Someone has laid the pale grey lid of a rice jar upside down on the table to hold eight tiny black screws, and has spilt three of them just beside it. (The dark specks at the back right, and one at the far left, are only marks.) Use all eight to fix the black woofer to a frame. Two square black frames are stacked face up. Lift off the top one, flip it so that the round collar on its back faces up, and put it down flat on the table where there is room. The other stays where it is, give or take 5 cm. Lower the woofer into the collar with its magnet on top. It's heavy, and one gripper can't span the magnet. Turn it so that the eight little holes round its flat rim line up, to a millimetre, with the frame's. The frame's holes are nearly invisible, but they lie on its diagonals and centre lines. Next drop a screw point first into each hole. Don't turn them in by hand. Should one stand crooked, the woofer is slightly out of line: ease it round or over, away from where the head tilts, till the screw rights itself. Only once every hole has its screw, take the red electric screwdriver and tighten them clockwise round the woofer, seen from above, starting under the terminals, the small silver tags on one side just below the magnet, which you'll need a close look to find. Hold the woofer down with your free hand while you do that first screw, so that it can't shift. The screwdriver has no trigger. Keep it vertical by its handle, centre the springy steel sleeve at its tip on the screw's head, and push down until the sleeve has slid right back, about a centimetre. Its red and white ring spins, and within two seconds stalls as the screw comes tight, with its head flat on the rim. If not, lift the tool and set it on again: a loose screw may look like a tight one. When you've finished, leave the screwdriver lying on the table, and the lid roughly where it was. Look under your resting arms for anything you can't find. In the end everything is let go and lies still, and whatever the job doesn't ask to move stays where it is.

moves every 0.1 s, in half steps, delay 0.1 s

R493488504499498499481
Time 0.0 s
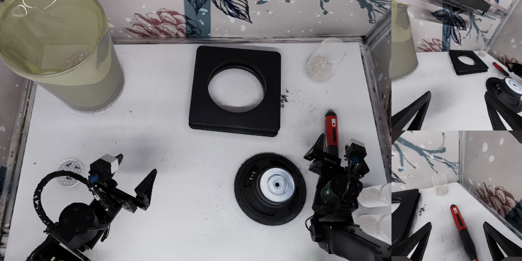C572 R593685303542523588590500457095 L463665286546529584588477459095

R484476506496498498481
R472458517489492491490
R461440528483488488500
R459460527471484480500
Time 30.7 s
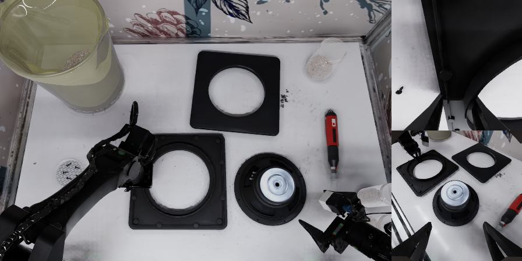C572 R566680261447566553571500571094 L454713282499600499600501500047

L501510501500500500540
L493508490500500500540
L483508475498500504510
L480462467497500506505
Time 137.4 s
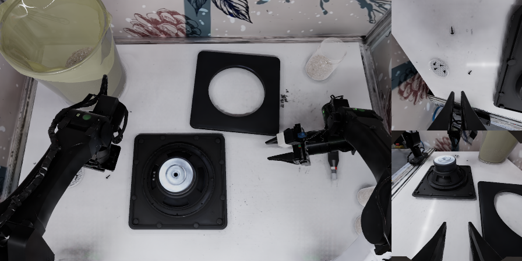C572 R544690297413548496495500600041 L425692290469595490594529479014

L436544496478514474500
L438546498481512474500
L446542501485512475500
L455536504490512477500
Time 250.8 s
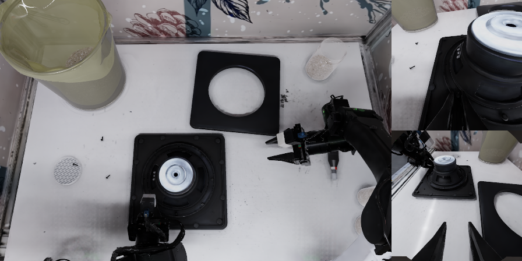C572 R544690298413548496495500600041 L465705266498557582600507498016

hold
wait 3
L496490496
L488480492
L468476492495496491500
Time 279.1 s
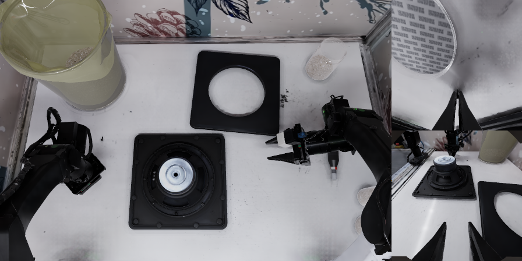C572 R544690298413548496495500600041 L421713282500600494556504583007

L488480514507386505494
L488486514507428505494
L487490512507462505494
L488494511506480503494
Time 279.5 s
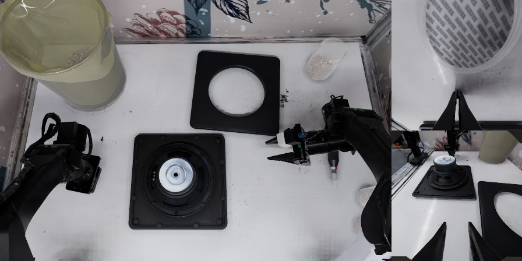C572 R544690298413548496495500600041 L421713282501600495515504599007

L488498508506488503494
L487502504503492503494
L487500501503494503494
L489498500
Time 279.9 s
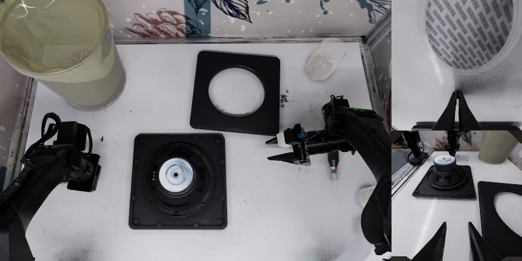C572 R544690298413548496495500600041 L421714284501600498512502599007

L487498498
L487498498
L487498498
L487498498
L487498498
L487498498
L487498498500498503514
L487498498500498503511
L489498500500498503508
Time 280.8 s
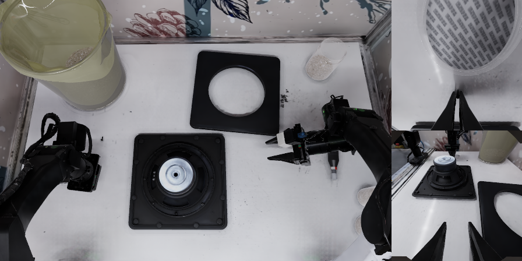C572 R544690298413548496495500600041 L421714283501600497511503599013

L491498502
L491498502
L491498502
L491498502
L496498501
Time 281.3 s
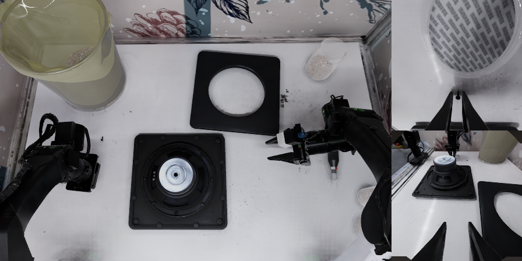C572 R544690298413548496495500600041 L420714284501600498510502599017

L500484497
L501470499
L503456497
L503442503
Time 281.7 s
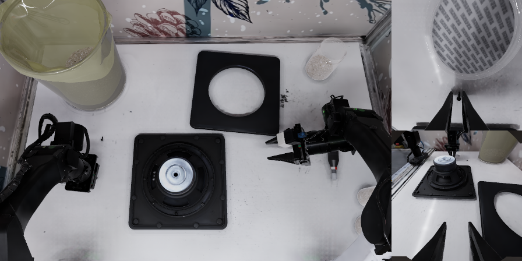C572 R544690298413548496495500600041 L419713283500600497510503599017

L503450503503546500500
L503466500500590500500
L504482496497628500500
L504486499497648500500
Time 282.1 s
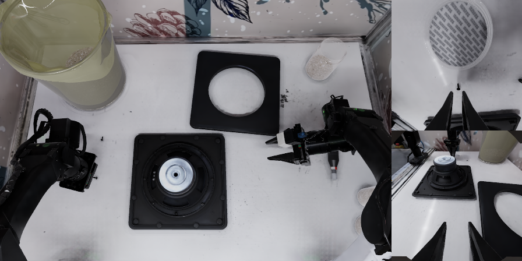C572 R544690298413548496495500600041 L419708283499600497538503592017

L504486504499658499500
L504486504501664499500
L504486507501666499500
L504486507501666499500
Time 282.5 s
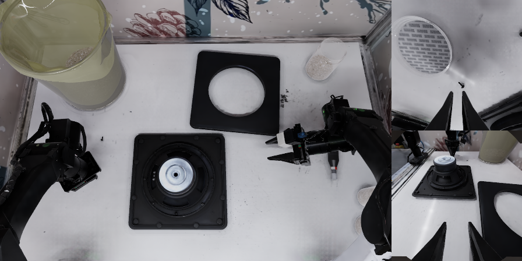C572 R544690298413548496495500600041 L419708283499600496591503542017

L504486507500666497500
L507486507502668496500
L507486507502668496500
L507486510502668496500
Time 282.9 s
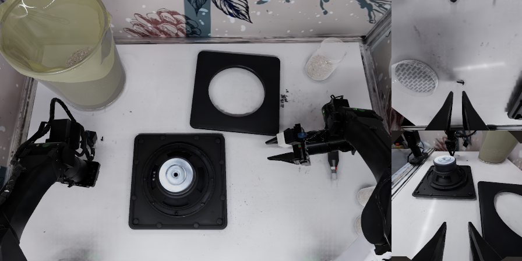C572 R544690298413548496495500600041 L419708282498600496597501475017

L507486510502668496500
L507486510502668496500
L509486510500668494500
L509486510502668493500
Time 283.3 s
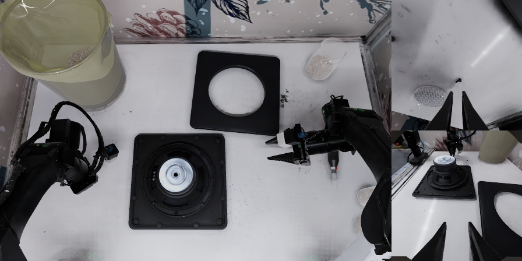C572 R544690298413548496495500600041 L418708282496600497551499414017

L512486510501622504500
L512486510502578514500
L512486510505542523500
L511486509506522527500
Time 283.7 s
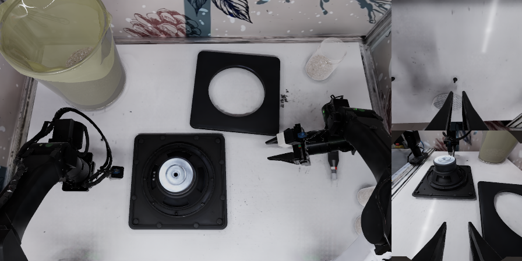C572 R544690298413548496495500600041 L418708283491600497498497400017

L508486506507510529500
L506488503506504530500
L504490502505500520500
L501490501504498510500
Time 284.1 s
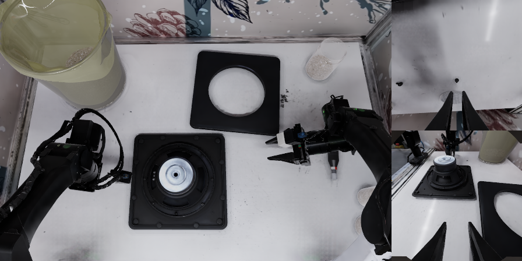C572 R544690298413548496495500600041 L420707283476597500489498401017

L500494500
L504496499
L507496499
L507496499
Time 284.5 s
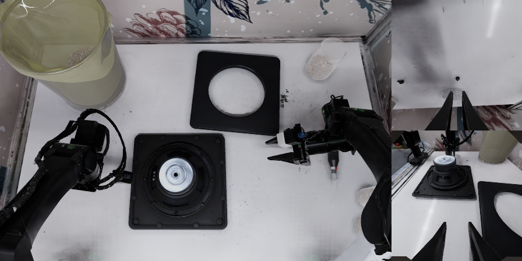C572 R544690298413548496495500600041 L419707284472596501489498401017

L507496499
L507496499
L504496499
L503496500
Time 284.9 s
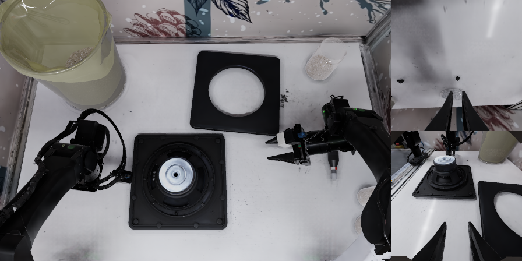C572 R544690298413548496495500600041 L419706284472596501490498401017

L503496500
L503498500
hold
hold
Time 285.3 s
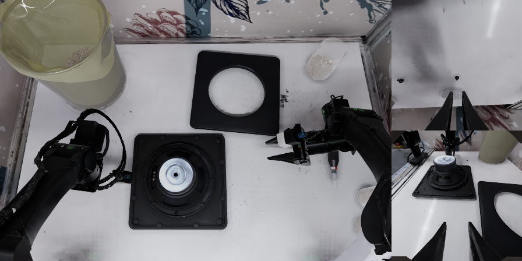C572 R544690298413548496495500600041 L419706283473596501490498401017

hold
hold
L506506500
L510512499
L513518499501502501500
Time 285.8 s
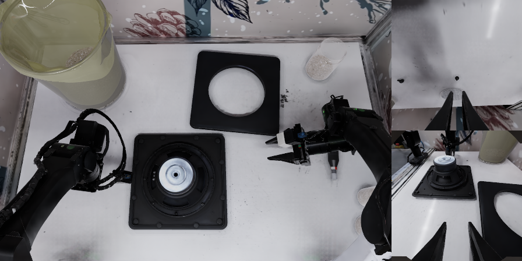C572 R544690298413548496495500600041 L420706283473596501490498401017

L516524499
L511528498
L506528497
L501528499
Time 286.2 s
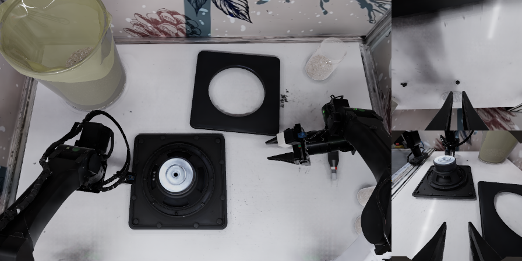C572 R544690298413548496495500600041 L422708283473596503489500401017

L500530497
L500532497
L499534496
L500532497
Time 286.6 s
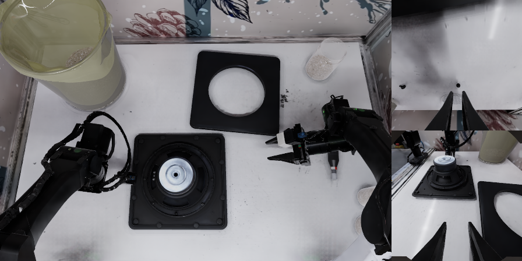C572 R544690298413548496495500600041 L422709284473596504489501401017

L500532497
L500528497
L500524494
L500520494
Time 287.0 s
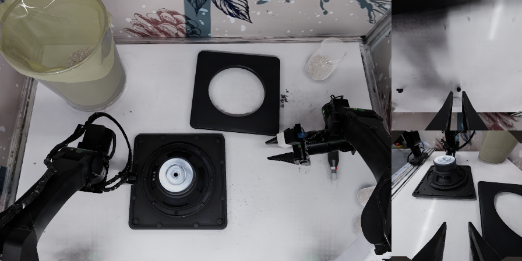C572 R544690298413548496495500600041 L422711284473596504489501401017

L500520494
L499518493
L499518493
L497516494
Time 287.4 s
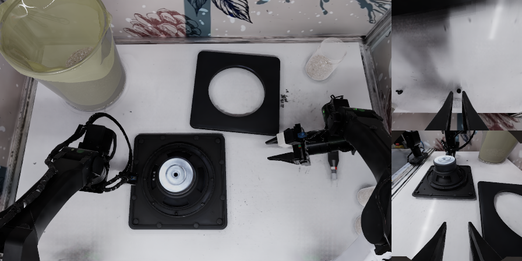C572 R544690298413548496495500600041 L422712283473596503489500401017

L499510499
L499504501
hold
L500500500500502500483
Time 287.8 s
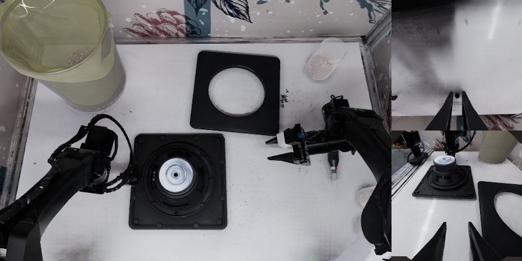C572 R544690298413548496495500600041 L422713283473596502489499401017

L499500499500502500483
L499500499499502499494
L499500499499502501494
L499500499499500501494
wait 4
L499484490
L498468483
L502454487
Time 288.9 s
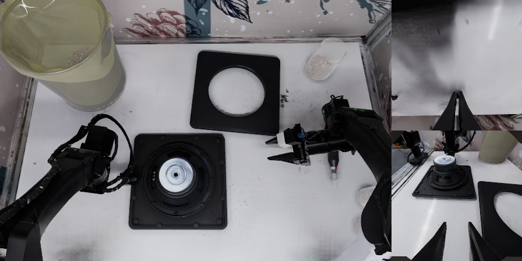C572 R544690298413548496495500600041 L422713282473596501489498401007

L506442497
L528440518509500489494
L545442532515496478494
L564446537520494465494
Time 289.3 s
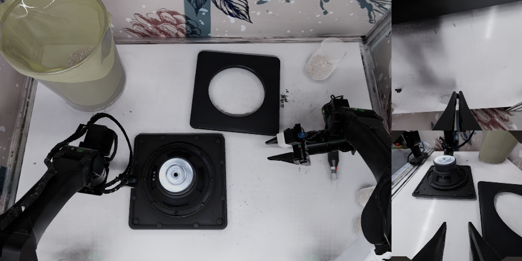C572 R544690298413548496495500600041 L424708282474596501488497401007

L578448537522492456494
L585448539520492448494
L590444542521492443494
L593444545519494441494
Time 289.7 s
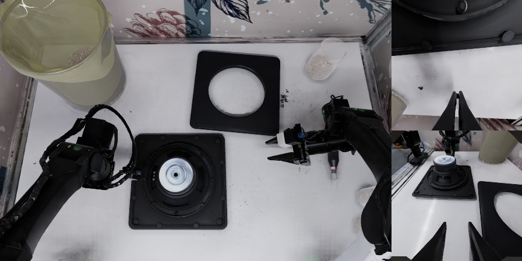C572 R544690298413548496495500600041 L434703287493600507492506401007

L597442546519494438494
L600444549515496437494
L605444552514498435494
L607448554508500435494
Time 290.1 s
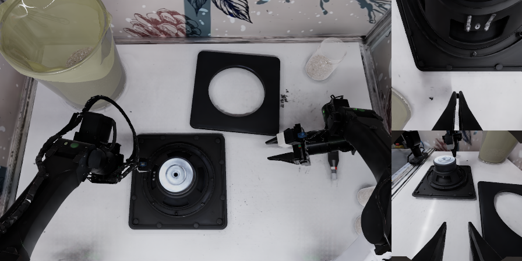C572 R544690298413548496495500600041 L446698291519598511497512401007

L608458552503502435494
L607466548498504436494
L606466547497506435494
L606468547494506435494
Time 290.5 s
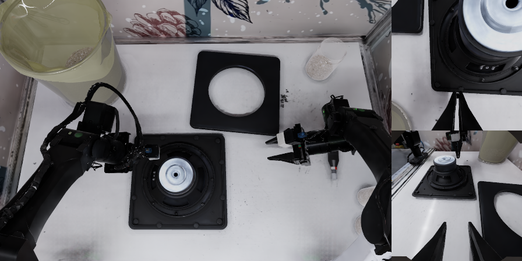C572 R544690298413548496495500600041 L459697296543590507499509400007

L604472548493508436494
L594480546490508442494
L582482541489506447494
L569480537492506453494
